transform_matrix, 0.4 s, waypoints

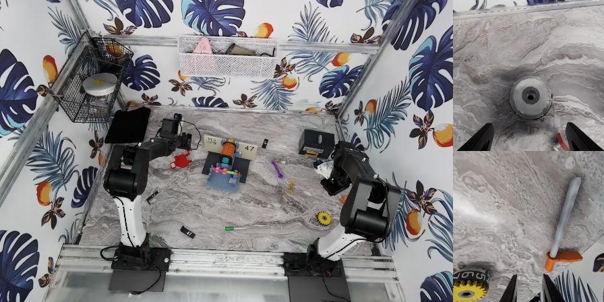R 268 -420 67, -5 -21 -98, 49 -86 16, 25. L 517 232 58, 70 -8 -71, -11 -99 0, 74. Camera -144 17 936, 56 0 -83, 3 -100 2
right matrix: 0.869 0.492 -0.050 0.268 0.473 -0.857 -0.207 -0.420 -0.144 0.156 -0.977 0.067; gripper: 0.025
left matrix: 0.709 -0.115 0.696 0.517 -0.085 -0.993 -0.077 0.232 0.700 -0.005 -0.714 0.058; gripper: 0.074

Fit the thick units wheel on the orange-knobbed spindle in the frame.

right matrix: 0.893 0.444 0.072 0.296 0.448 -0.866 -0.220 -0.445 -0.035 0.229 -0.973 0.068; gripper: 0.026
left matrix: 0.709 -0.114 0.696 0.517 -0.084 -0.994 -0.077 0.232 0.700 -0.004 -0.714 0.058
